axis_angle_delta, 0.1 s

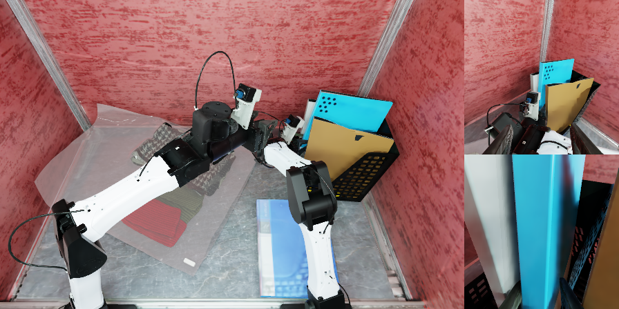R 511 -326 177, 35 -93 -9, -92 -36 17, 31. L 374 -145 406, 68 -72 -15, -71 -69 12, 61. Camera -127 -60 872, 64 -1 -77, 0 -100 1

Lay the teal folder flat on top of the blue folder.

right position: 0.1 0.2 1.1; rotation: -0.16 -0.97 0.18 0.4; gripper: 2.8
left position: 0.0 0.0 0.0; rotation: 0.84 -0.40 -0.36 0.1; gripper: 6.0
